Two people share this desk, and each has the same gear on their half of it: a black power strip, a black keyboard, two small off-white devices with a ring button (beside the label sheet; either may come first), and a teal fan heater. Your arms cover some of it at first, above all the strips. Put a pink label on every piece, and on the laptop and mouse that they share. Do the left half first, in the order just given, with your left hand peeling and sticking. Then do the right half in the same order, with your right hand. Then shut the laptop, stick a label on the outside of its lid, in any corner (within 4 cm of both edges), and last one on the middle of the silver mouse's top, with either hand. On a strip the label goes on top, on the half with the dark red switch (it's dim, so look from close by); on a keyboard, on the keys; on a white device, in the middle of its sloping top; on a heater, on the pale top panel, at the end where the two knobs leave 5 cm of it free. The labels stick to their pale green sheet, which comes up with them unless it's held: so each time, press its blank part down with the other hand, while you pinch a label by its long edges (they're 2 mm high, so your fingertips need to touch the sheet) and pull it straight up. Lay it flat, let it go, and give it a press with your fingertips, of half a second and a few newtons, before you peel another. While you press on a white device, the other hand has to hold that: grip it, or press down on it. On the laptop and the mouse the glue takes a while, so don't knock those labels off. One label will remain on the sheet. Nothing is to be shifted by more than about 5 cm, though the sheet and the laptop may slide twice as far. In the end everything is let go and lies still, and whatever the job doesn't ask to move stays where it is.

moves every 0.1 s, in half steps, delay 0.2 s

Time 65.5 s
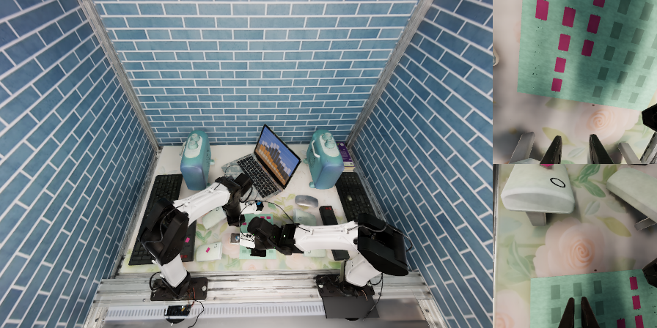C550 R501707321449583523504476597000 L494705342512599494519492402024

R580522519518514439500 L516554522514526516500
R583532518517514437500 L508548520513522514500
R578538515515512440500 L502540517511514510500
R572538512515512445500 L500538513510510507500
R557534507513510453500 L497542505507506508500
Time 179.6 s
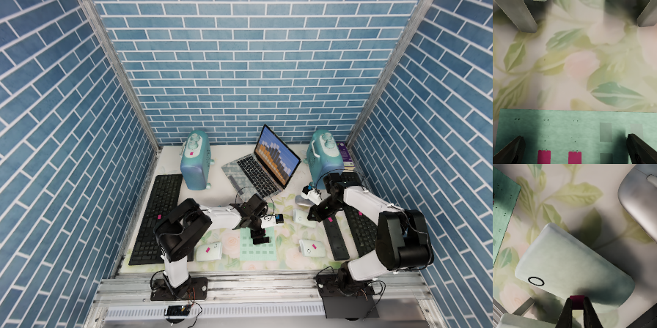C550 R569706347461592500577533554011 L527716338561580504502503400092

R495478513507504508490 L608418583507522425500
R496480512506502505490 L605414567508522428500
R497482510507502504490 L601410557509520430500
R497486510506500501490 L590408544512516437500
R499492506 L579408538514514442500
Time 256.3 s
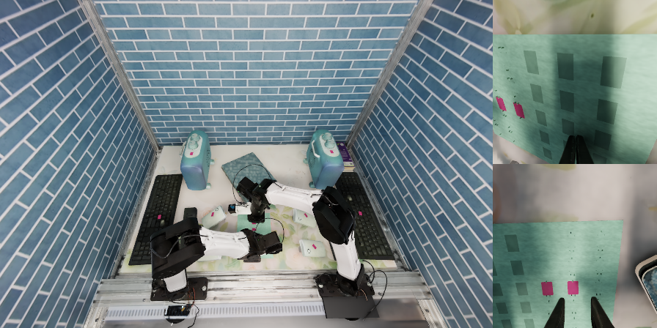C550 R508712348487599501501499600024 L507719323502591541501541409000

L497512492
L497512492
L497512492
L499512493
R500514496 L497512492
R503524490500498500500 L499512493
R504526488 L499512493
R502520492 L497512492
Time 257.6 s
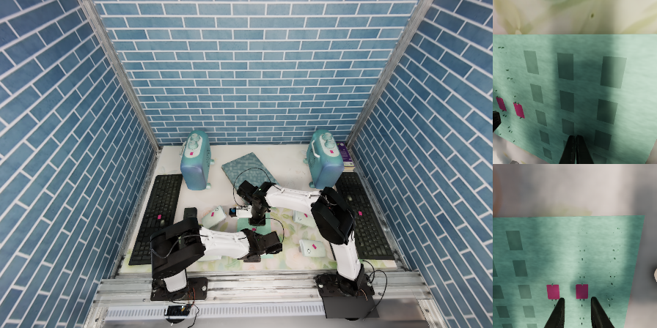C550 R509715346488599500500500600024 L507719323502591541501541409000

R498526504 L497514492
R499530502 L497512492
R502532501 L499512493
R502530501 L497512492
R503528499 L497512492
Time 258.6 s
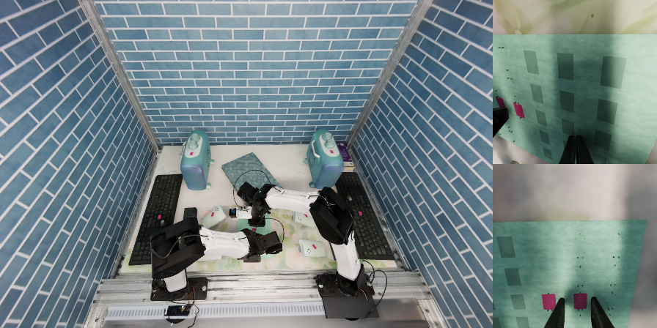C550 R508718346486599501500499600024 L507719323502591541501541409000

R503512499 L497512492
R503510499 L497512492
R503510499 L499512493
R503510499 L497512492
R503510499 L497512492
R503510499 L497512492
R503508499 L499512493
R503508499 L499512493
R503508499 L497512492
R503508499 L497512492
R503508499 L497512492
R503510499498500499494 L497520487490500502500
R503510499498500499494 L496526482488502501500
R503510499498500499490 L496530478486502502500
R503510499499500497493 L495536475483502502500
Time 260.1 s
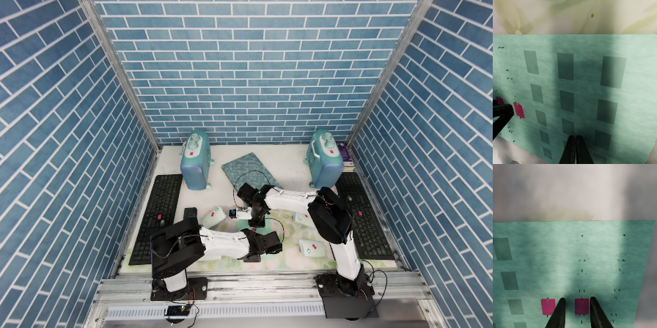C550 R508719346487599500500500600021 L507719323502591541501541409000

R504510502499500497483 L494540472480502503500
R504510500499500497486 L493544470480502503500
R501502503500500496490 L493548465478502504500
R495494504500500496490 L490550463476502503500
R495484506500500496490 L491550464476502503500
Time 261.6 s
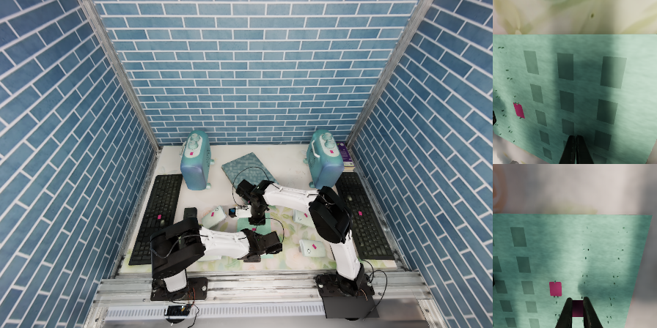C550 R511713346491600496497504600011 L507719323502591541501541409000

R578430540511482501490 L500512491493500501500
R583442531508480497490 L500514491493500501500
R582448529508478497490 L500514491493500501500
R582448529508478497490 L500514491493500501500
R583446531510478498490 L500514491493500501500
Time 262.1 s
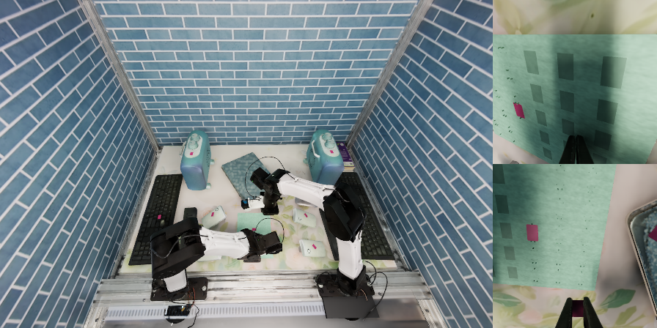C550 R523708354492600497490502599011 L507719323502591541501541409000

R583446531510478498490 L500514491493500501500
R583446531511478497490 L500514491493500501500
R584448530509478496490 L500514491493500501500
R585450528509478496490 L500514491493500501500
R587450527509478496490 L500514491493500501500
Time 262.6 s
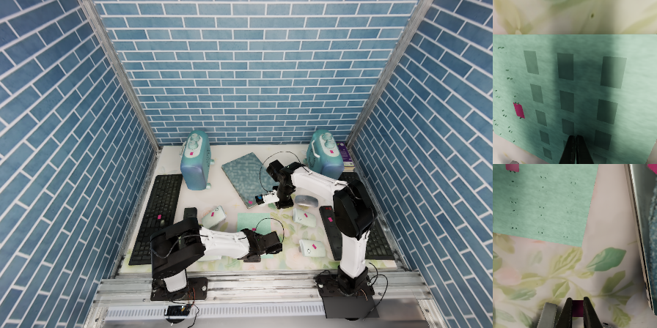C550 R539706360493600496481502598011 L507719323502591541501541409000

R587450527510478494490 L500514491493500501500
R586448526510478494490 L500514491493500501500
R584450525508476493490 L500514491493500501500
R584452525508476493490 L500514491493500501500
R584454530510476494490 L500514491493500501500
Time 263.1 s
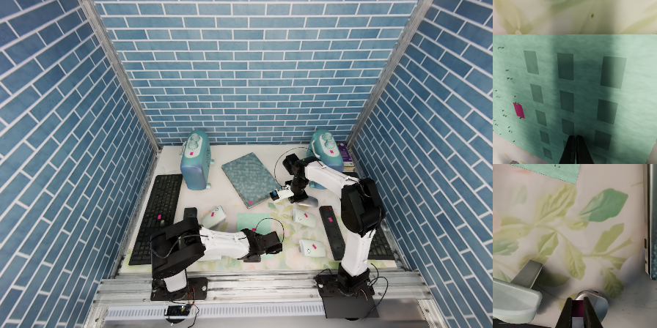C550 R556706367496600496470502595011 L507719323502591541501541409000

R577464530510478494490 L500514491493500501500
R564472528510480494490 L500514491493500501500
R551476524510482494490 L500514491493500501500
R535486520509484496490 L500514491493500501500
R527494514507488495490 L500514491493500501500
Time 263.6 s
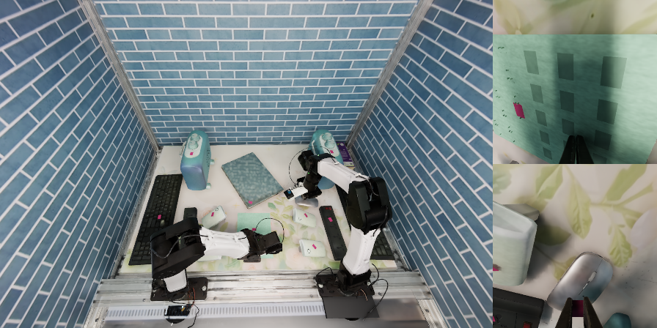C550 R569706372498600497462502592011 L507719323502591541501541409000

R522500509505490494490 L500514491493500501500
R521502504503492495490 L500514491493500501500
R518496505503494495490 L500514491493500501500
R516494504505496496490 L500514491493500501500
R513494502505496496490 L500514491493500501500
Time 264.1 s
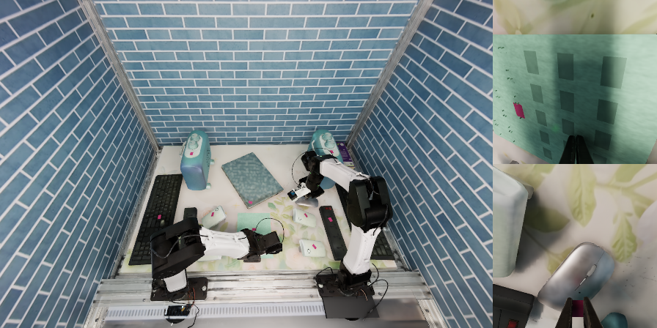C550 R572709374499600499455500589011 L507719323502591541501541409000

R512496499503496495490 L500514491493500501500
R513494502503498495490 L500514491493500501500
R512490504503498495490 L500514491493500501500
R511486501 L500514491493500501500
R512480499 L500514491493500501500
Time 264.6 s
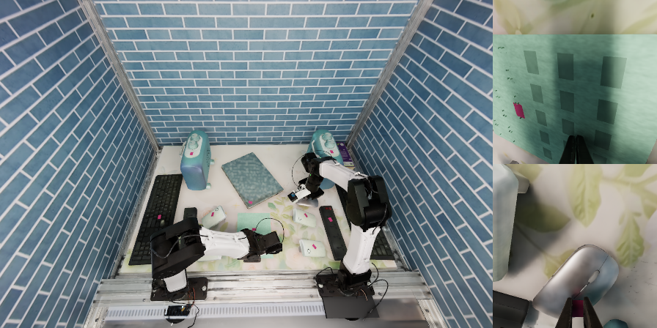C550 R573712374499600499453500588011 L507719323502591541501541409000

R512478499 L500514491493500501500
R510478498 L500514491493500501500
R510478498 L500514491493500501500
R510480498 L500514491493500501500
R507480499 L500514491493500501500
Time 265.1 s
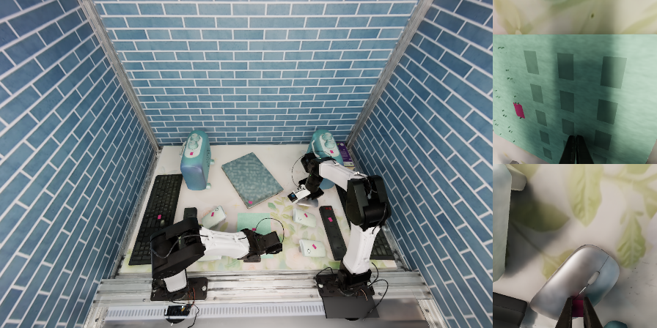C550 R573712374500600500453500588011 L507719323502591541501541409000

R504480500 L500514491493500501500
R503480504 L500514491493500501500
R499482506506500501490 L500514491493500501500
R498486508 L500514491493500501500
R497494505 L500514491493500501500
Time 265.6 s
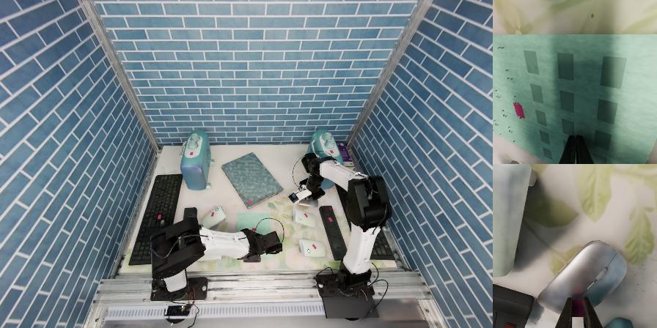C550 R574711373502600499453502588011 L507719323502591541501541409000

R498500504 L500514491493500501500
L500514491493500501500
L500514491493500501500
R500512500 L500514491493500501500
R504520497 L500514491493500501500
R503528495 L500514491493500501500
R504534493 L500514491493500501500
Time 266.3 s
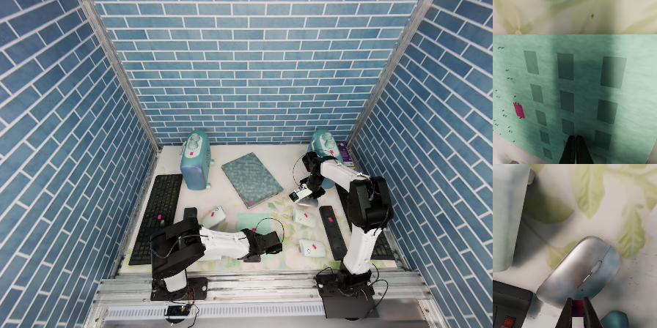C550 R574710374501600502453499588011 L507719323502591541501541409000

R503532495 L500514491493500501500
R502530496 L500514491493500501500
R503526495 L500514491493500501500
R502524492 L500514491493500501500
R502520492 L500514491493500501500
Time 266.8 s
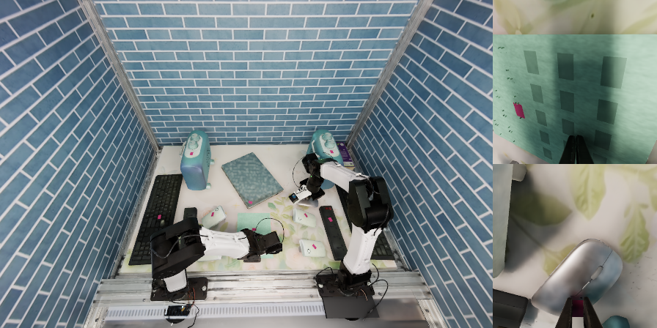C550 R574713374501600503453498588011 L507719323502591541501541409000

R503520490 L500514491493500501500
R504518488494502499490 L500514491493500501500
R504516488494502499490 L500514491493500501500
R503514490494500499514 L500514491493500501500
R503514490494500499510 L500514491493500501500
R503514490496500500508 L500514491493500501500
R503514490 L500514491493500501500
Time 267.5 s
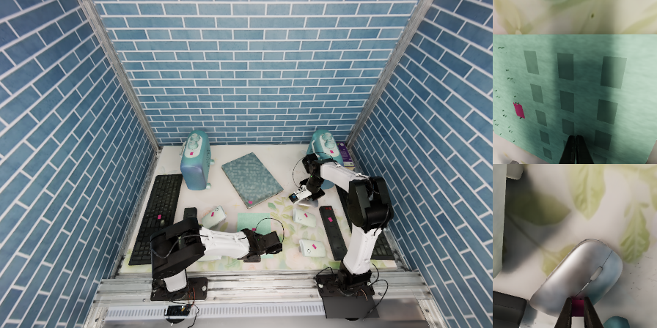C550 R574713375501600503453498588017 L507719323502591541501541409000

R503514490 L500514491493500501500
R499512493 L500514491493500501500
R498508495 L500514491493500501500
R498496499 L500514491493500501500
R498482499 L500514491493500501500
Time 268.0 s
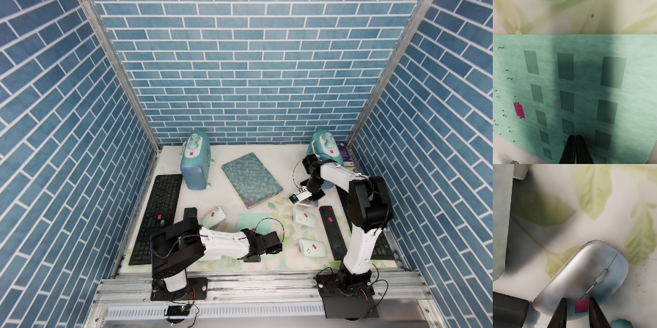C550 R575713374501600502453499588021 L507719323502591541501541409000

R498482499 L500514491493500501500
R497484501 L500514491493500501500
R498486504 L500514491493500501500
R497486505 L500514491493500501500
R497486505 L500514491493500501500
R496486507 L500514491493500501500
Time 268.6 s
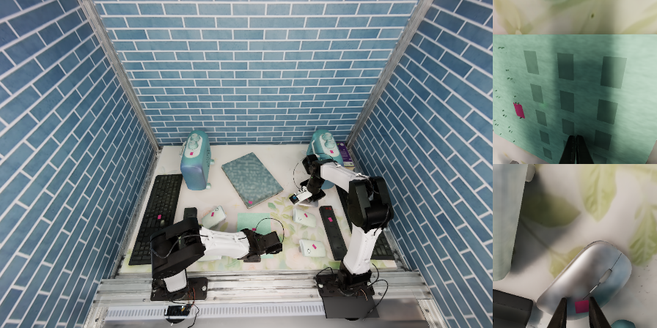C550 R575713373502600501453500588021 L507719323502591541501541409000

R497488505 L500514491493500501500
R498492504 L500514491493500501500
L500514491493500501500
L500514491493500501500
L500514491493500501500
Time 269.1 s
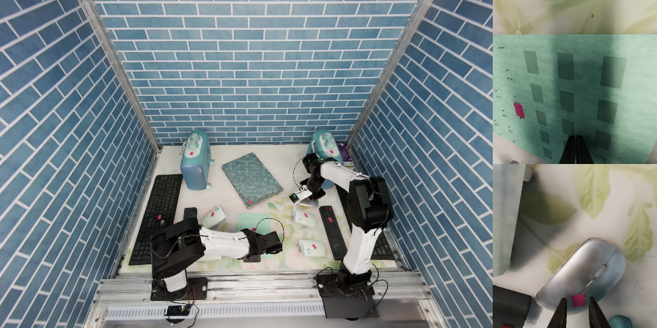C550 R575712374502600501453500588021 L507719323502591541501541409000

L500514491493500501500
L500514491493500501500
R503498504500500500479 L500514491493500501500
R508498506500500500479 L500514491493500501500
R509504505500500500494 L500514491493500501500
R508514502 L500514491493500501500
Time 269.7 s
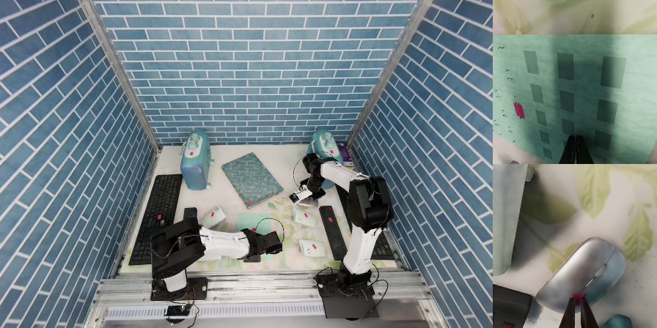C550 R575711374502600501453500588003 L507719323502591541501541409000

R505524496 L500514491493500501500
R503530495 L500514491493500501500
R502534492 L500514491493500501500
R504536488 L500514491493500501500
R504538488 L500514491493500501500
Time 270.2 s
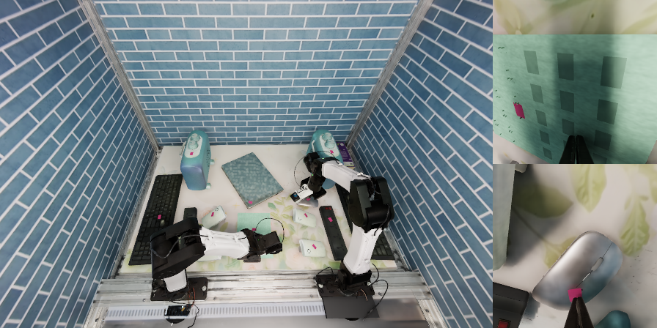C550 R576712375501600502453499588000 L507719323502591541501541409000

R504538488 L500514491493500501500
R503532490 L500514491493500501500
R503530490 L500514491493500501500
R503530490 L500514491493500501500
R503530490 L500514491493500501500
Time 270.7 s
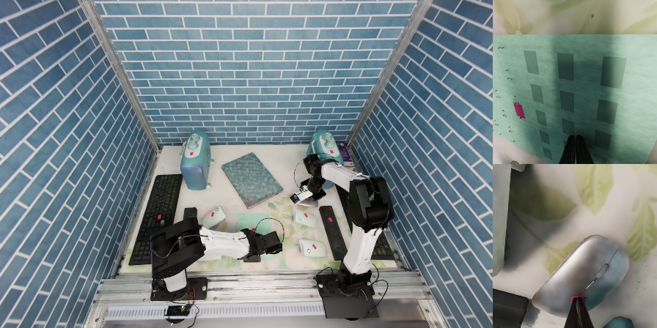C550 R576713374501600502453498588000 L507719323502591541501541409000

R503528490 L500514491493500501500
R502524492 L500514491493500501500
R503524490 L500514491493500501500
R503524490 L500514491493500501500
R502524492 L500514491493500501500
R502524492 L498514490493500501500
R502524492 L500514491493500501500
R502524492 L500514491493500501500
R502524492 L500514491493500501500
R502524492 L500514491493500501500
R502524492 L500514491493500501500
R502524492 L500514491493500501500
R502524492 L500514491493500501500
R502524492 L500514491493500501500
R502524492 L500514491493500501500
R502510496497500501500 L500498496497500501500
R499494502500500500500 L502484501500500500500
R499486502 L502466501
R500478500 L502448501
R500462500 L499432497
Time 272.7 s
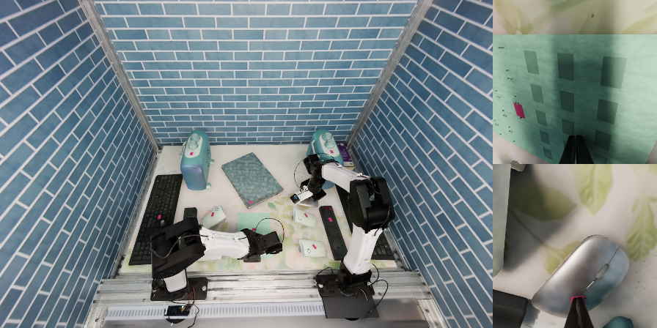C550 R576713374501600503453498588000 L507719323502591541501541409000

R500448500 L497416496501500494500
R501436494 L497404496505500489540
R502430483 L495402493505500489540
R505426473500500500540 L493410492504500493540
R505424469500500500540 L492418494504498493521
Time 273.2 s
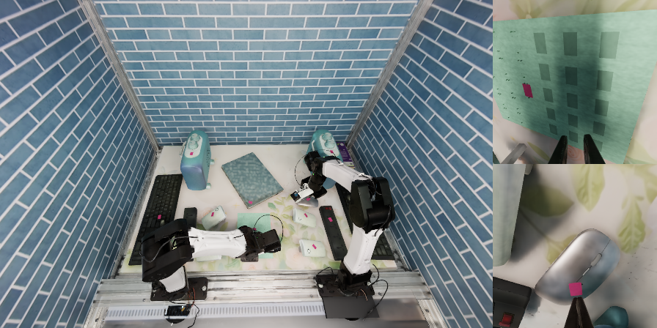C550 R576708374501600502453498588000 L503711321500592539500539408026

R505428473500500500540 L496428494504498493514
R505436473500500500521 L496434494504498493500
R503448477500500500514 L504444497505498491500
R503458481 L509454500505498491500
R501464485 L513460502505498489500
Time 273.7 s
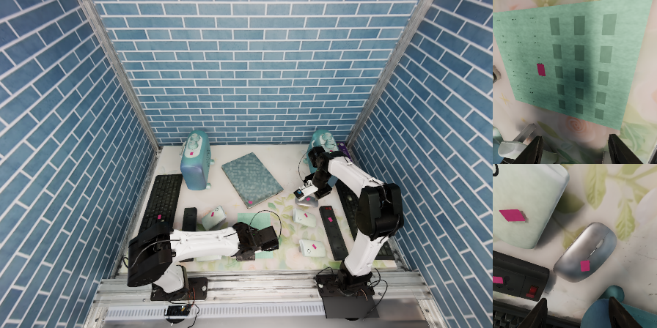C550 R576697370501600503453498588058 L500703320498592538499538408058

R500472491 L515460501506498488500
R501476494 L517460502506498488500
R500478496 L519460503506498488500
R501478498 L515466506506498488500
R500480500 L509478505505498491500
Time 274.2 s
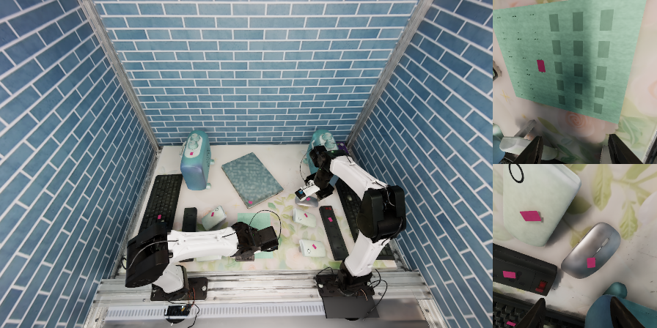C550 R577695368501600501453500588059 L500700319499592539500539408058

R500480500 L501492503
R500482500
R500488500
R500496500
hold
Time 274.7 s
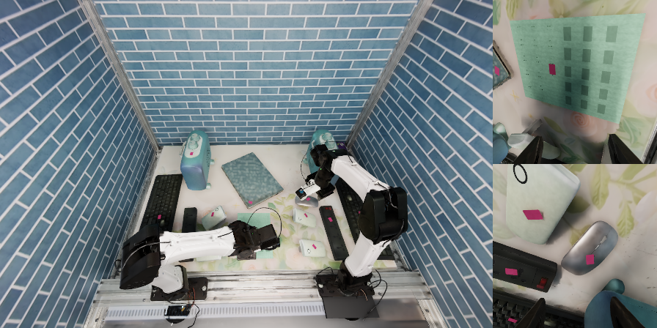C550 R577692368501600503453498588059 L501698320503592540502540408058

hold
hold
hold
hold
hold
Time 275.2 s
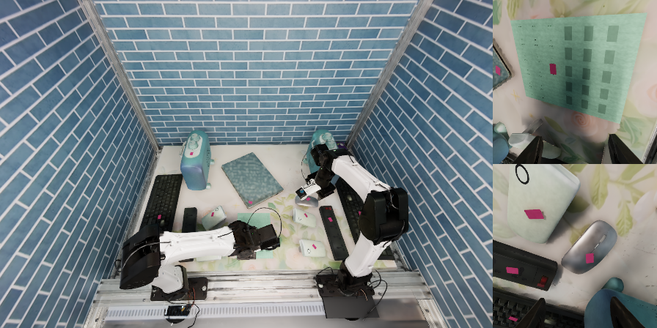C550 R577692368501600503453498588059 L501697320503591541502540409058

hold
hold
hold
hold
hold
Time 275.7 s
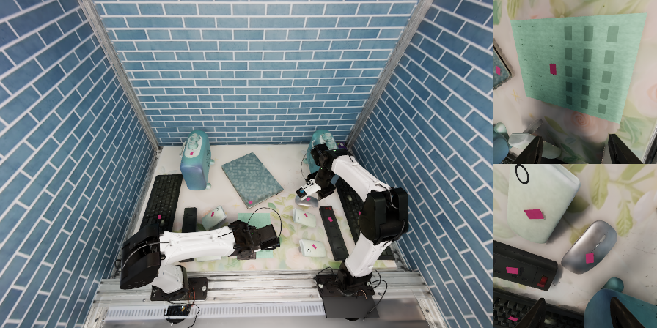C550 R577692368501600503453498588059 L501697320503591541502540409058

hold
hold
hold
hold
hold
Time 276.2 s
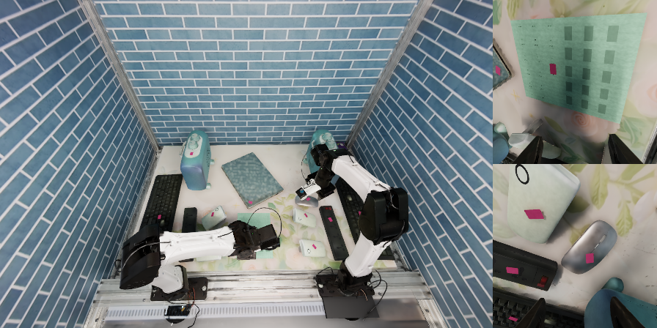C550 R577692368501600503453498588059 L501697320503591541502540409058

done
